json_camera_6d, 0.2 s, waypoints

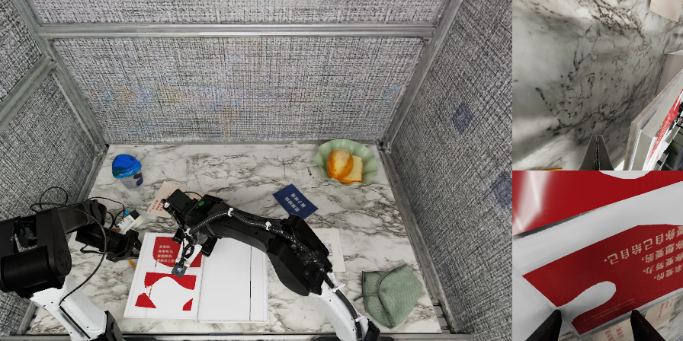R -186 220 883, -30 52 80, -89 -45 -4, 64. L -336 254 903, 64 50 59, 77 -41 -49, 0. Camera 888, 0 -64 -77
{"right": {"position": [-0.186, 0.220, 0.883], "rotation": [-0.336, 0.732, -0.592, -0.894, -0.445, -0.043], "gripper": 0.064}, "left": {"position": [-0.336, 0.254, 0.903], "rotation": [0.005, -0.768, 0.640, 0.771, -0.405, -0.491], "gripper": 0.000}}

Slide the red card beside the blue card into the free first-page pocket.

{"right": {"position": [-0.178, 0.228, 0.887], "rotation": [-0.336, 0.727, -0.599, -0.907, -0.422, -0.004], "gripper": 0.064}, "left": {"position": [-0.337, 0.254, 0.904], "rotation": [0.005, -0.768, 0.640, 0.771, -0.405, -0.491], "gripper": 0.000}}
